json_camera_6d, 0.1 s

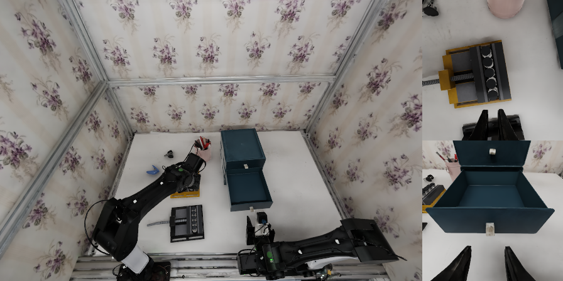R 174 318 770, -7 -47 88, 100 -7 5, 41. L -98 192 884, 0 26 97, 99 12 -3, 10. Camera 904, -2 -66 -75
{"right": {"position": [0.174, 0.318, 0.770], "rotation": [-0.038, -0.879, -0.475, 0.996, -0.069, 0.048], "gripper": 0.041}, "left": {"position": [-0.098, 0.192, 0.884], "rotation": [0.120, -0.959, 0.257, 0.993, 0.115, -0.035], "gripper": 0.010}}

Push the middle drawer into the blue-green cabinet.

{"right": {"position": [0.174, 0.318, 0.770], "rotation": [-0.039, -0.880, -0.473, 0.996, -0.070, 0.048], "gripper": 0.042}, "left": {"position": [-0.055, 0.121, 0.834], "rotation": [0.253, -0.963, 0.095, 0.948, 0.227, -0.223], "gripper": 0.014}}
